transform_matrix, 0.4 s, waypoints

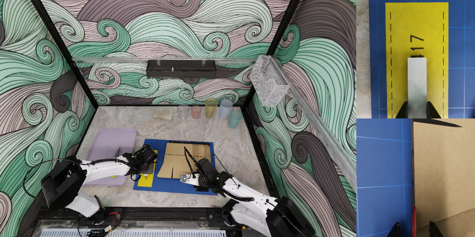R 169 -147 35, 32 39 -86, 94 -5 33, 32. L 239 113 32, 40 -3 -92, -6 -100 1, 18. Camera -127 -68 887, 65 1 -76, 1 -100 0
right matrix: -0.080 0.943 0.322 0.169 0.920 -0.055 0.389 -0.147 0.384 0.327 -0.863 0.035; gripper: 0.032
left matrix: 0.914 -0.056 0.402 0.239 -0.049 -0.998 -0.027 0.113 0.403 0.005 -0.915 0.032; gripper: 0.018

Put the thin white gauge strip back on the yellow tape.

right matrix: -0.082 0.944 0.319 0.169 0.919 -0.052 0.391 -0.144 0.386 0.326 -0.863 0.036; gripper: 0.000
left matrix: 0.914 -0.056 0.403 0.239 -0.049 -0.998 -0.028 0.113 0.403 0.006 -0.915 0.022; gripper: 0.032
